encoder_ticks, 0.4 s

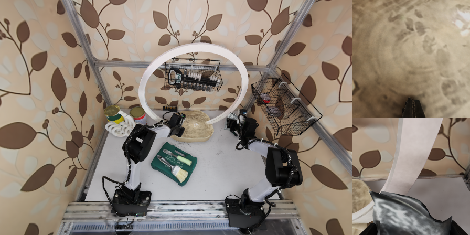R joints 1 94 49 27 -5 0, 482 -283 183, 94 10 -32, 9 -99 -4, 74. L joints -28 111 69 -7 1 1, 438 72 75, 57 -32 -76, -48 -88 0, 0. Camera -176 90 909, 66 1 -75, 7 -100 4
2054,3115,2600,2357,1990,2053,74,1728,3312,2837,1964,2059,2057,0

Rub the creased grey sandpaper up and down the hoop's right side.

2076,3077,2676,1881,2008,2061,69,1729,3315,2836,1953,2057,2059,0
